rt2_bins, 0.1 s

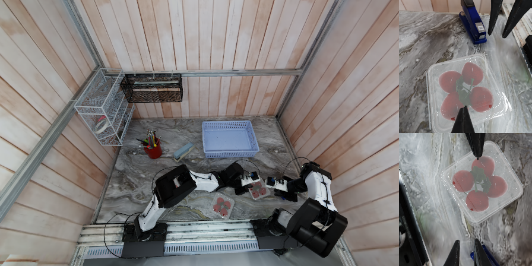R 138 -337 92, 12 35 -93, 96 -28 1, 18. L 185 -223 61, 0 -84 -55, -100 -2 3, 0. Camera -125 51 900, 63 -2 -78, -3 -100 -1

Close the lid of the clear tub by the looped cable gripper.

0 128 128 128 128 128 128 204 127 128 124 128 128 128 255
